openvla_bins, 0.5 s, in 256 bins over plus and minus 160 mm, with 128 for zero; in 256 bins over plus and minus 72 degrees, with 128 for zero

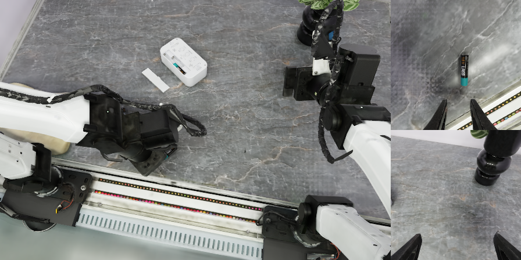R 253 -136 675, -5 -51 86, 100 -6 2, 91. L -101 65 707, 19 28 94, 68 66 -33, 28. Camera 710, -1 -40 -92

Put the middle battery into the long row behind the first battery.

128 128 128 128 128 128 254 129 128 128 128 128 128 78
